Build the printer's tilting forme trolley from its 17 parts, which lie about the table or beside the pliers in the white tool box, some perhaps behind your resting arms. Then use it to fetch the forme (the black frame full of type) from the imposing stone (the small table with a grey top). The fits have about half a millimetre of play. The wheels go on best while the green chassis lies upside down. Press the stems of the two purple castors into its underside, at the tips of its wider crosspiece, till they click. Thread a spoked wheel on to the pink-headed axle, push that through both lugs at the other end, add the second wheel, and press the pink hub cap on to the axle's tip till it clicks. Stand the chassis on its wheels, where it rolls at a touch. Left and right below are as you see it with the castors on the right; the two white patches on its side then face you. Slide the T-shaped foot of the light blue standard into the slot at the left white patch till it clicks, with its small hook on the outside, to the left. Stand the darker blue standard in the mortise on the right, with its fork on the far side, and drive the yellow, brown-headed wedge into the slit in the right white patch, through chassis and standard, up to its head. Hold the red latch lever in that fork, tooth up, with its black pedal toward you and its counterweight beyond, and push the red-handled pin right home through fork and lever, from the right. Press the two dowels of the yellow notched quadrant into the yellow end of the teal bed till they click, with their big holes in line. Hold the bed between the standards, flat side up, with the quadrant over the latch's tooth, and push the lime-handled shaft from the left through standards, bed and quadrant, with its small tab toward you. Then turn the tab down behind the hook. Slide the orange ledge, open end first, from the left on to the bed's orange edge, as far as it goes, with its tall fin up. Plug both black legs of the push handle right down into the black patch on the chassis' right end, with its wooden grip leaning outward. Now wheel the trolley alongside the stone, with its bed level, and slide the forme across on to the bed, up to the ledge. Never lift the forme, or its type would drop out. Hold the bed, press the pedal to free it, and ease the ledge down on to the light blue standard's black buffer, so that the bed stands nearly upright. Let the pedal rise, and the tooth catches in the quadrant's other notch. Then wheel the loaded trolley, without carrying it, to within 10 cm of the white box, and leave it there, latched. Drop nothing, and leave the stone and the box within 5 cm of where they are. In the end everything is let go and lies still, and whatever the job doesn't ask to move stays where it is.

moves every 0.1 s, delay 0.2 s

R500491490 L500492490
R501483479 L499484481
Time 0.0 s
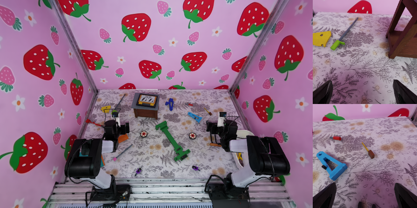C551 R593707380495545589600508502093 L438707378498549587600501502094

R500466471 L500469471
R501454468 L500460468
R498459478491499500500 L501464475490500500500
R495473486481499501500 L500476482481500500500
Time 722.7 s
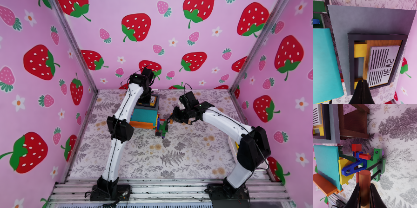C551 R519681370446578533580559492015 L483677399505597525513475596000

L495508505
L497507505
L499504504
L501501503
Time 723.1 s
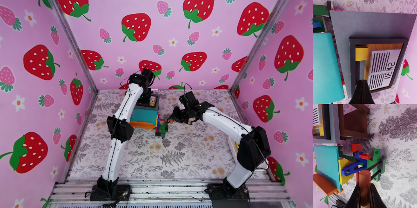C551 R519681370446578533580559492015 L481678399503597524513476596000

L501497502
L501495501
L501496499
L500494499
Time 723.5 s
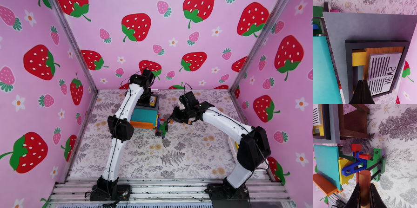C551 R519681370446578533580559492015 L481680400502597524513476596000

L500495499
L500495499
L500495499
L500496499
L500496499
L500499498
L500499498
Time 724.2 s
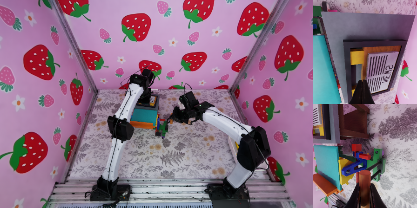C551 R519681370446578533580559492015 L481679401503597525513475596000

hold
hold
hold
hold
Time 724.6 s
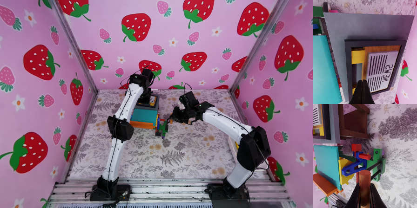C551 R519681370446578533580559492015 L481678400503597525513475596000

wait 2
L501502500
L501502500
L501502498502500499500
L502502497504501499500
L502499498506500498500
L504490505511500497500
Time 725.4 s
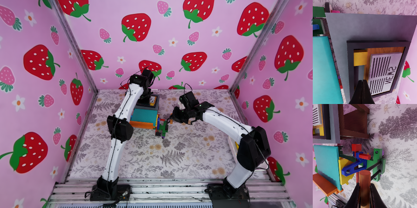C551 R519681370446578533580559492015 L480681399502597522513478597000

L504492507509500497500
L504496507507500498500
L504498507506500499500
L503500504504500499500
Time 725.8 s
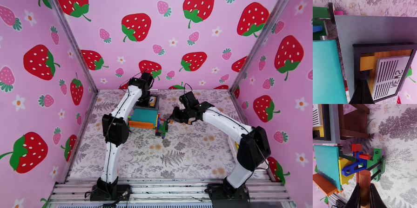C551 R519681370446578533580559492015 L480682398503597525513474596000

L502498503504500499500
L502497502504500499500
L502499501503500500500
L502501501
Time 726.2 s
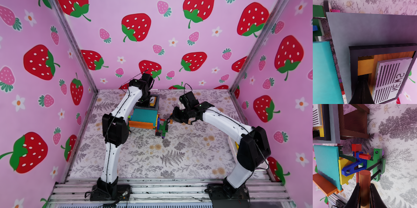C551 R519681370446578533580559492015 L480684399503596527513473595000

hold
hold
hold
hold
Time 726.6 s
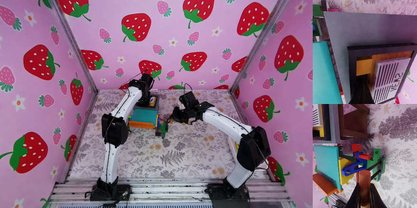C551 R519681370446578533580559492015 L480684399504596528513471595000

hold
hold
hold
hold
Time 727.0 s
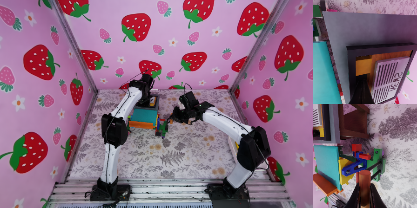C551 R519681370446578533580559492015 L480684399503596529513470595000

hold
L500500498
L500500496
L500500495498500499500
L500500494
L500500491497500500500
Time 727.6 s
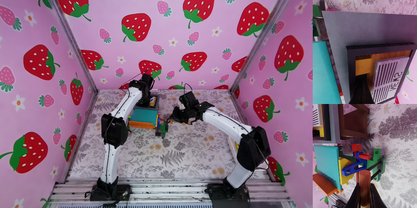C551 R519681370446578533580559492015 L480684399503595530513470594000

L499500487495500500500
L499500485494500500500
L498500483493500500500
L497501480493500500500
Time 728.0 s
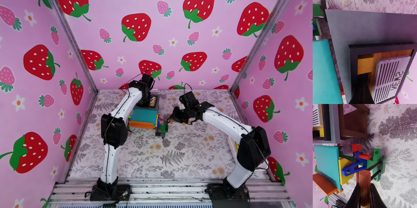C551 R519681370446578533580559492015 L481684398503595530513470595000

L497501477492500500500
L497501476492500500500
L497501477492500501500
L496501477492500501500
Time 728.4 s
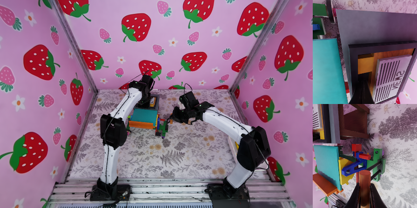C551 R519681370446578533580559492015 L481684396503596528513472595000

L496501477492500501500
L496501479492500501500
L496501479492500500500
L496501479492501500500
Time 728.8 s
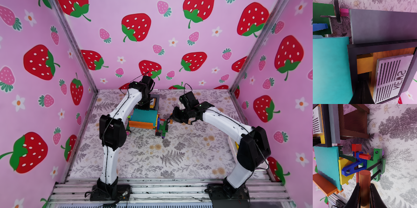C551 R519681370446578533580559492015 L480684393503597526513474596000

L496501479492501500500
L497501482493501501500
L497501485494500501500
L497501486494500501500
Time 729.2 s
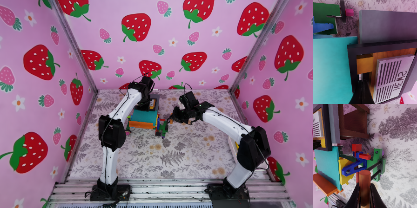C551 R519681370446578533580559492015 L480684391503597524513476596000

L497500487495500501500
L497500487495500500500
L497500488495500500500
L498499491496500500500
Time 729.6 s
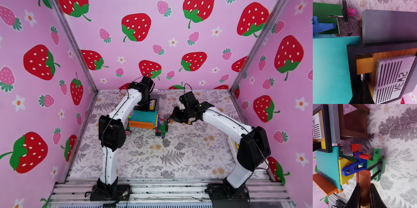C551 R519681370446578533580559492015 L480684390503597523513477597000

L499499496
L499499499
hold
L500499502
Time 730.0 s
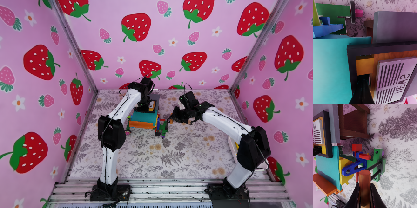C551 R519681370446578533580559492015 L480685387502598519513481597000

L500499502
L500499502
L500499503
L500499504
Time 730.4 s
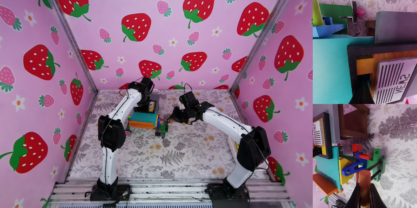C551 R519681370446578533580559492015 L479684387502598518513482598000

L500499504
L501499504
L501500504
L501500504
L501500504
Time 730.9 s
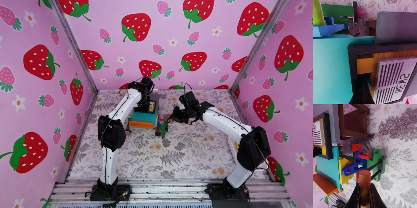C551 R519681370446578533580559492015 L479684386502598517513483598000

L501500504
L501500504
L501500504
L501500504
L501501503
L501501503
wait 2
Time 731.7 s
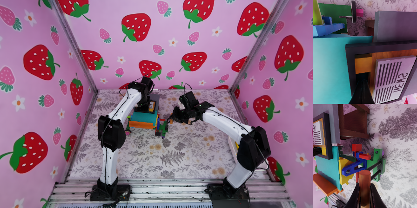C551 R519681370446578533580559492015 L480684387503598519513481597000

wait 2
L499501495
L498501491498500501500
L498502488
L497500485497500501500
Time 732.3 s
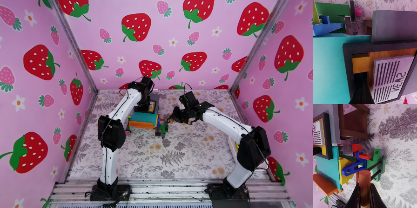C551 R519681370446578533580559492015 L480684387503598519513481597000

L497499482497500501500
L497497480497500501500
L496498477496500501500
L496499476495500501500
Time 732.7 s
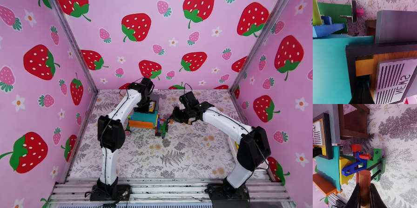C551 R519681370446578533580559492015 L480685386503598519513481597000

L496500475494500502500
L496500475494500502500
L496500473493501502500
L496500472493501502500
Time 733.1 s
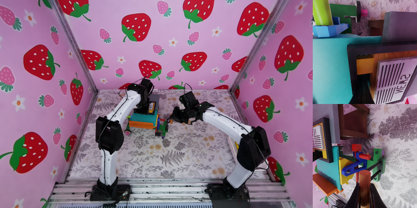C551 R519681370446578533580559492015 L479684384503598518513482597000

L495500471493500502500
L495500471493500501500
L495500470493500501500
L495500471493500501500
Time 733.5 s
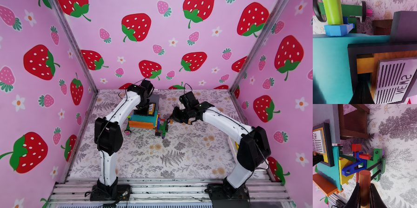C551 R519681370446578533580559492015 L479685381502599517513483598000

L496500471492500501500
L496500472492500501500
L496500471492501501500
L496500469492501501500
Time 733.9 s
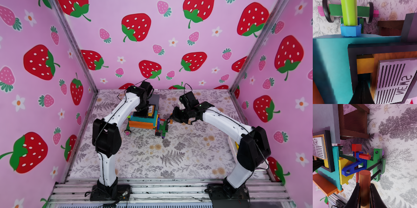C551 R519681370446578533580559492015 L478685378502599515513485598000

L496500472493501501500
L496500473493500501500
L496500473493500501500
L497500475493500501500
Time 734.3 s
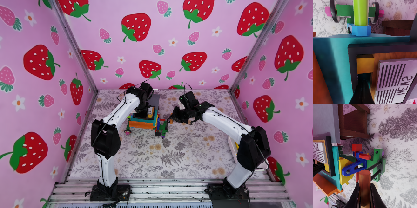C551 R519681370446578533580559492015 L478685375502599513513487598000

L497500474493500501500
L496500473493500501500
L496500473493501501500
L496500476493501501500
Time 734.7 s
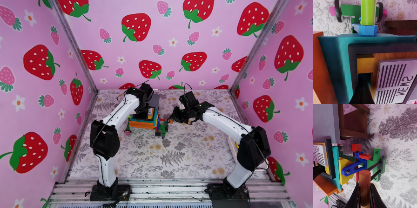C551 R519681370446578533580559492015 L478685372502599512513488598000

L497500479493501501500
L497500480494500501500
L497500480494500501500
L496500480494500501500
L497499482494501501500
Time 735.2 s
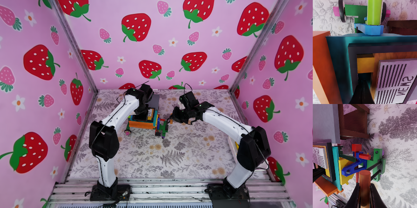C551 R519681370446578533580559492015 L478685371502599511513489599000

L497499488496500501500
L498500494
L499500498
hold
